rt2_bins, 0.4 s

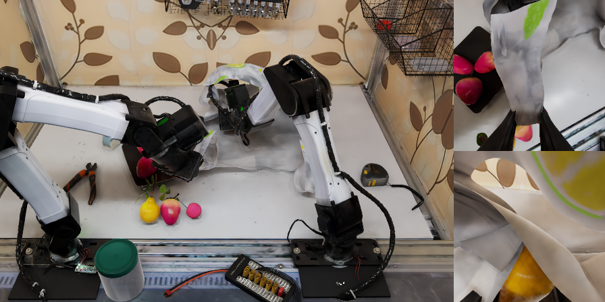R 514 -76 20, 84 15 -53, 18 -98 0, 60. L 168 35 110, 50 -25 -83, -46 -89 -1, 29. Camera -521 -55 756, 76 0 -65, 0 -100 0

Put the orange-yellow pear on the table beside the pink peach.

0 119 126 137 128 125 129 101 128 128 128 128 128 128 190
